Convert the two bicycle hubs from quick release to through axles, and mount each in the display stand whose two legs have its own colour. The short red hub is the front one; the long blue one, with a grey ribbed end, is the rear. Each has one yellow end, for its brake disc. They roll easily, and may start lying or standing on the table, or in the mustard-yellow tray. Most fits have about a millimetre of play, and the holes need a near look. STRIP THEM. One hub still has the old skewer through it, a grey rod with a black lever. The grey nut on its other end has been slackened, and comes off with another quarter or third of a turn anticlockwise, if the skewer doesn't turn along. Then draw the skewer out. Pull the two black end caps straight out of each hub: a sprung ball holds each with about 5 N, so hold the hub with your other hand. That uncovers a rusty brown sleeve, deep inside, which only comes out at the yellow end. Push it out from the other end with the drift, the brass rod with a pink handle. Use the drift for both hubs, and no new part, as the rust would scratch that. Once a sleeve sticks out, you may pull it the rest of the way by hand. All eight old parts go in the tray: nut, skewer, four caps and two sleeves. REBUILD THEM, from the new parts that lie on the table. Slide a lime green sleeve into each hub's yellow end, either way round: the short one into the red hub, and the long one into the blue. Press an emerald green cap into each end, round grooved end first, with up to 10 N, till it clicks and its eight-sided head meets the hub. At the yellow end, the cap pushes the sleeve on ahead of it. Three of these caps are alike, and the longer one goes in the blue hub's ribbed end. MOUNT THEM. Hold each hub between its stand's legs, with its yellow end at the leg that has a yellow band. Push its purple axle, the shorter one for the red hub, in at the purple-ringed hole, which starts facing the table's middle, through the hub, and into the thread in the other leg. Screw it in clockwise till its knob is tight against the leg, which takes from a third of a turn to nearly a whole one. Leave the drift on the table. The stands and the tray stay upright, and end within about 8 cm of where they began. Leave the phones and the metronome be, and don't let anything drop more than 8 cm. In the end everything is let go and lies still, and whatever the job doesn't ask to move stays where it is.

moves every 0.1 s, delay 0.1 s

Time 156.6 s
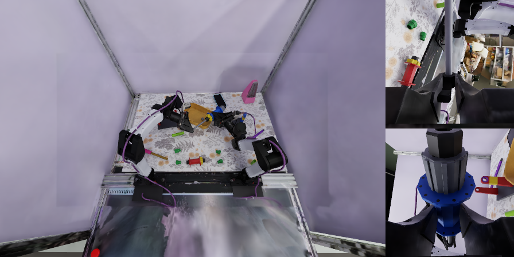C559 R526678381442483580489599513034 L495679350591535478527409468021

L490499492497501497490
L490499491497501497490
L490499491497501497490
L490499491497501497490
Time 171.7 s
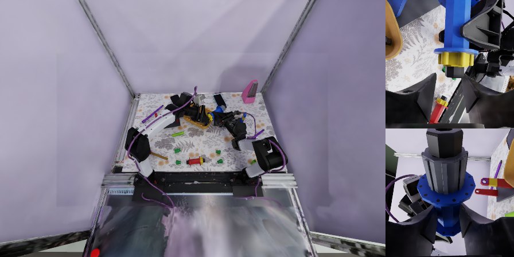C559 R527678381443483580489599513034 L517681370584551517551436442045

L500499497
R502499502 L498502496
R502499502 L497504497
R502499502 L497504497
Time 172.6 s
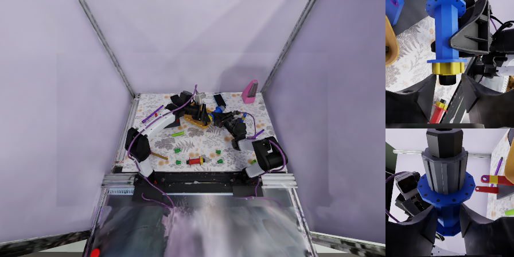C559 R526678381441483579489599512034 L519679370586548517548436440045

R501500501 L498501499
L499499499
L499498499
L499498499
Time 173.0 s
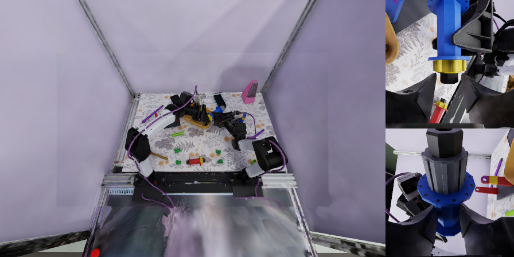C559 R526678381442483580489599513034 L518680369586549516548436441045

L499498499
L499498499
L499498499
hold
hold
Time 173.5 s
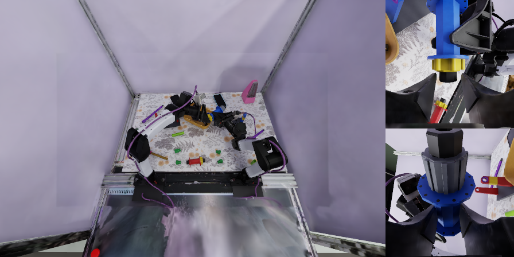C559 R526678381442483580489599513034 L518679369586549516548436440045

hold
hold
L500501501500500500460
L500501501500500500460
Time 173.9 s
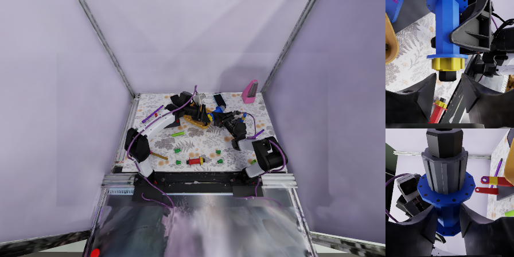C559 R526678381442483580489599513034 L518679369586549516548436441039

L500501501500500500469
L501500500500500500475
L501500500500500500475
L501500500500500500475
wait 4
L497500499
L493501497
L489501494
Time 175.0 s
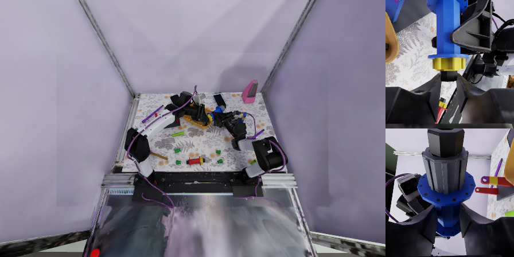C559 R526678381442483580489599513034 L518679369586549517548436441027

L487501490
R503499502 L485500487
R505499503 L484500486
R507499505500503500490 L483500486
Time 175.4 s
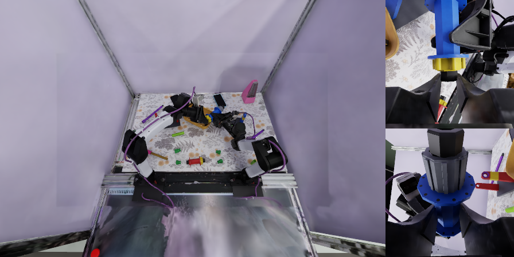C559 R524678379439484577489599512034 L516679367586549517548436441027

R508499507500504500490 L481500485
R506499505 L482500487
L483500489
R495499497 L482501491501501501490
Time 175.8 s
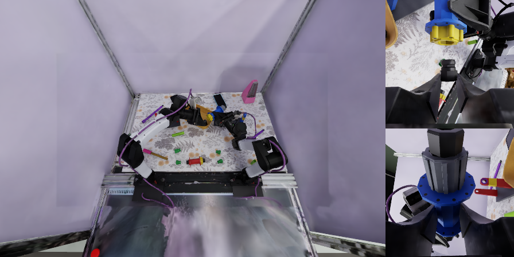C559 R527678382444484581489599513034 L511679362585549517549435442027

R495499496 L481501492
R495499496 L479503508503500507490
R495498496 L477506524504499512490
R496498497 L481507528504499513490
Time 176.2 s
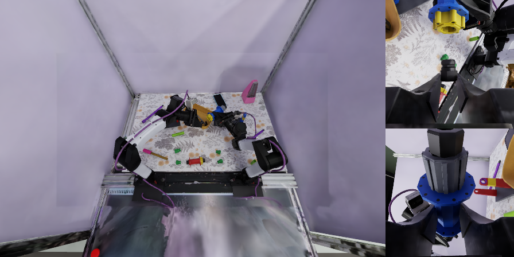C559 R527678382444484581490599512034 L506679361584551518551437442027

R497497498 L485511539505498515490
R498497498 L485520541504498517490
R498497499 L484525546505497519490
R499497499 L485521537504498515490
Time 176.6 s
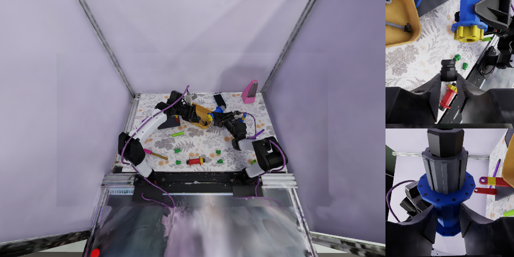C559 R527678381443484580490599512034 L502680370577560521559445440027

R499497500509503489490 L484523536504498515490
R499497500517505477490 L485523537505498515490
R500497500525508467490 L485525545506497517490
R501497501521507472490 L487522537505497514490
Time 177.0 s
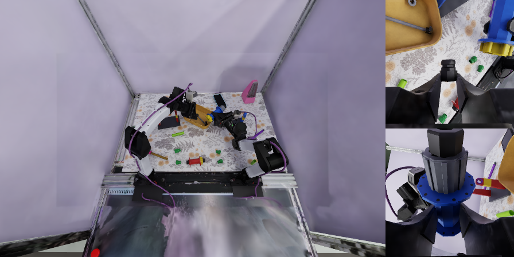C559 R526678381442484580501598520034 L499686380569568524566455440027

R501500502522508469490 L485526536504497514490
R500504504523509466490 L485528536504498514490
R500506504526510460490 L485530543506498515490
R502504505521509469490 L487526536505498513490
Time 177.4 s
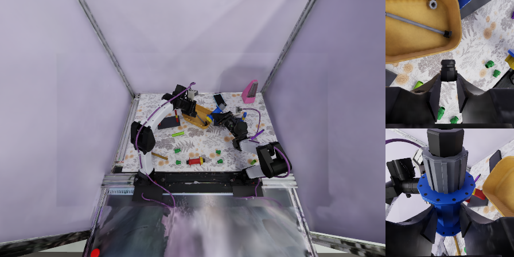C559 R526677380441483579530586541034 L497692389560575528572465440027

R504503506523510468490 L486530533504498513490
R505503507524511466490 L486531533504498513490
R504503507528513461490 L487533539506497513490
R504500506522511469490 L488529533504498511490
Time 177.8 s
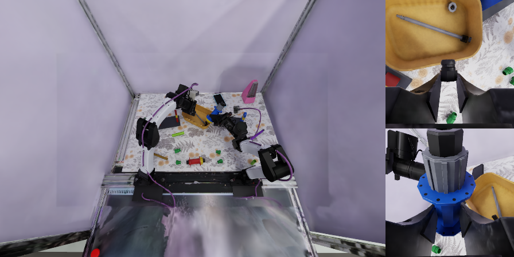C559 R525678379439484578556561556034 L495700397551580531576474440027

R505499507524511467490 L487533531504498511490
R507500508526512464490 L489533533505498510490
R507501508529513461490 L489536534506498510490
R506500507535515452490 L491541532506498508490
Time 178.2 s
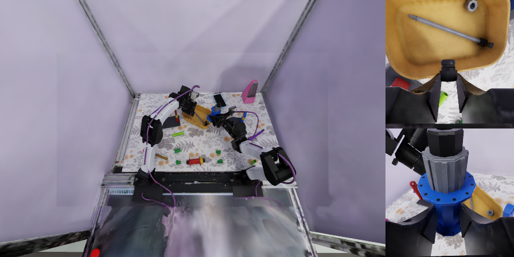C559 R525677379439484578574524563034 L493710403543585532579482442027

R507500507541517445490 L492545528506498506490
R508500507546519439490 L494540523506499504490
R510500507548520436490 L494540517504499503490
R512501507549520434490 L494532514503500503490
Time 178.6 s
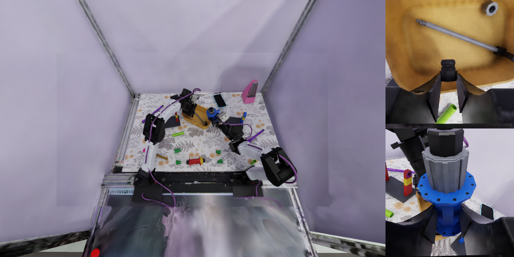C559 R523676379438484577574454549034 L492721408539585535580487442027

R512505506549521433490 L494524512502499503490
R511510505549521432490 L494517510502500503490
R510514503548521432490 L493514509502499503490
R505523501532517449490 L493515508501499503514
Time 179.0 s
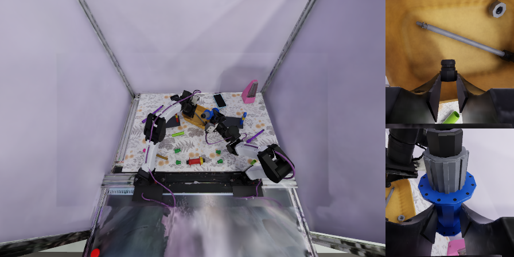C559 R523674381439483577539409511034 L492723409539585536580488442027

R501529498517513468490 L493515507500499503512
R497533496505509483490 L493515505500500503511
R498536496498508491490 L494512503
R501536498495508495490 L497505501
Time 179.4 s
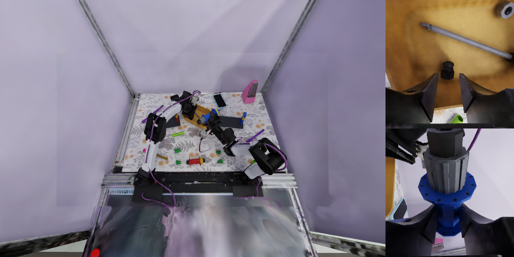C559 R521680380440488579507401490034 L491727410537585537581490442038

R504534499494508497490
R505531499494507498490 L501498499
R506528499495507499490 L501499498
R506525498495506499490 L501499498
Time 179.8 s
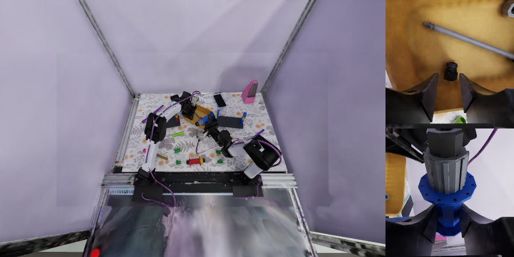C559 R519687380443493582503400493034 L490727411536585537581491442038

R506524498496505499490 L501499498
R506523498496504499490 L502498499
R506523499495504499490 L502498499
R505523498495504499490 L502497499
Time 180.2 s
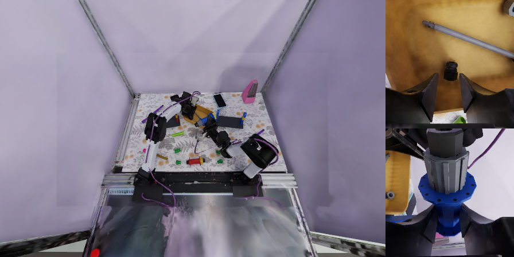C559 R518690380445495584502400495034 L490728411536586537581491442038

R505520498496504500490 L502497499
R505519498496503500490 L501497500
R506517499496503500490 L501497500
R507513499497503501490 L501498500
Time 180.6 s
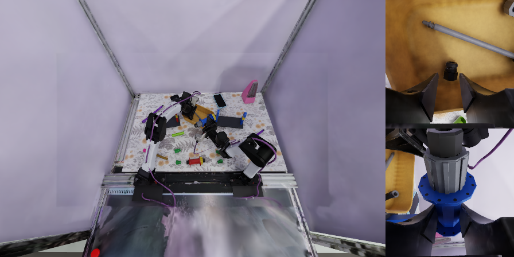C559 R517692380446497584501400496034 L490728411536586537581491442038

R507513499497502501490 L501497500
R507513498497502501490 L501497500
R506513498497502501490 L500498500
R505511498 L500498500
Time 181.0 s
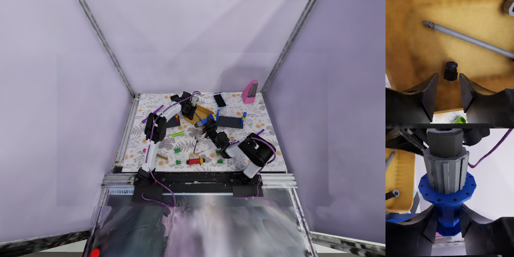C559 R518693380447497585501400497034 L490728411536586537581491442038

R503506499 L500498500
L501498500
L501498500
L501498500
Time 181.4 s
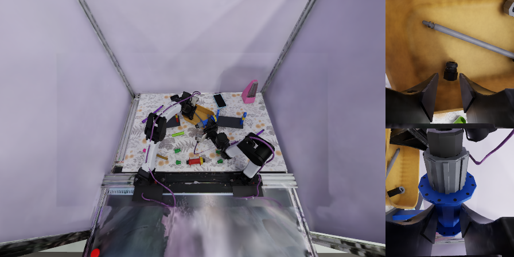C559 R519695380449498586502400499034 L490728411536586537581491442038

L500498500
L500498500
L500498500
L501498500
L501498500
L500498500
L500498500
L500498500
L501498500
L500498500
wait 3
L500488500
L500479500
L501465500
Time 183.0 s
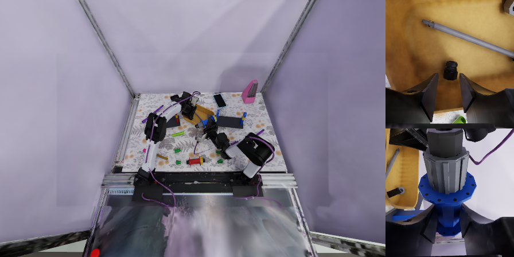C559 R519695380449498586502400499034 L490728410536586536581490442038

L501454502
L499451496501500498508
L496452490500501498508
L493460474499503498506
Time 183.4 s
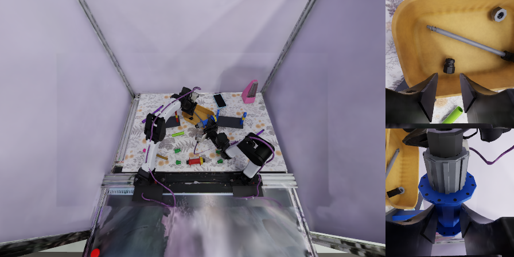C559 R519695380449498586502400499034 L490717411537585537581491442043

L491466465499505497500
L490473460500506496500
L489482456499508495500
L492490456499509495500
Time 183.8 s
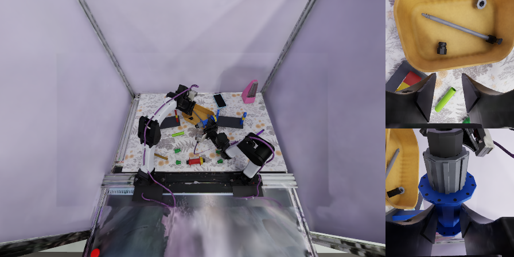C559 R519695380449498586502400499034 L487705401540584536579488440046

L495495460500509494500
L498496461501510493500
L501495461502512492500
L502494461503513491500
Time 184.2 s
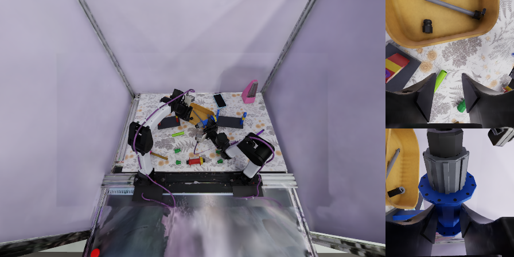C559 R519695380449499586502400499034 L484701386547583531574483435046

L506494460503514490500
L509495459502515489500
L512497460502515489500
L522498462501518488500
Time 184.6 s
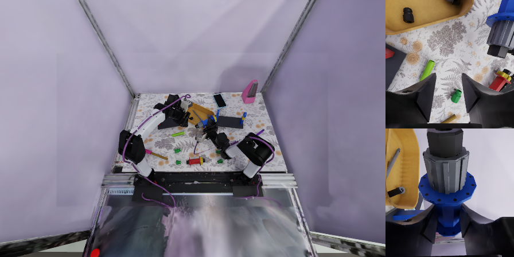C559 R519695380449499586502400499034 L483698373556578527565478428046

L529499466501519487500
L527500478501516489500
L528503489501512491500
L528504498500509493500
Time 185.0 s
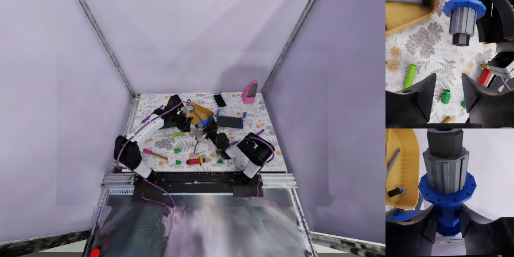C559 R519695380449499586502400499034 L489695364567572519552472419046

L526505502501508495500
L526507505499506497500
L523507510499504498500
L522505513500502498500
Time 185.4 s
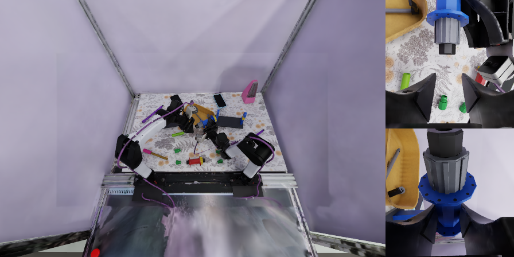C559 R519695380449499586502400499034 L494695363571569515546471416046

L520504512
L518504511
L518504511
L517505512
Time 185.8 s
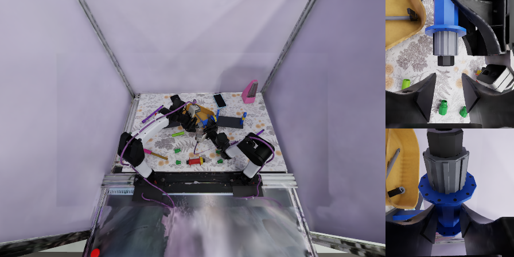C559 R519695380449499586502400499034 L498695364571569514545471415046

L516506511
L513507511
L511507510
L509507509
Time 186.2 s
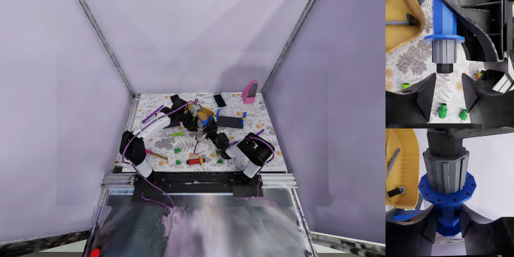C559 R519695380449499586502400499034 L500695365572568514544470415046

L509506509
L508506508
L508506508
L507506507
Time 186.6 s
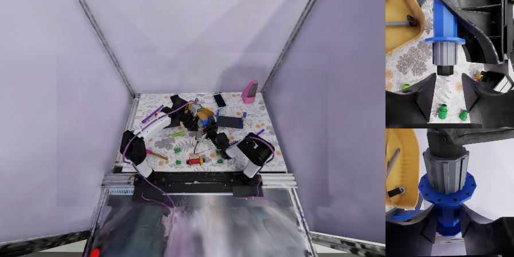C559 R519695380449499586502400499034 L501695366572568514544470415046

L504505505
L502501503
L500499502
L500498501
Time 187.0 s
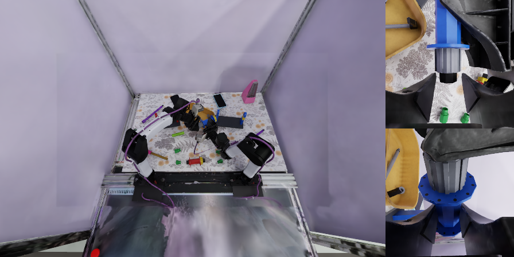C559 R519695380449499586502400499034 L502697367572568513544470415046

hold
hold
hold
hold
L499500499500500500460
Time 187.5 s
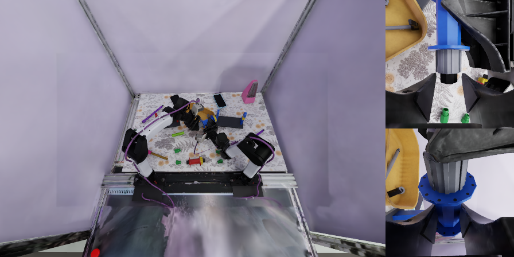C559 R519695380449499586502400499034 L502697367572568514544470415046

L499500499500500500460
L499500499500500500468
L499500499500500500475
L499500499500500500475
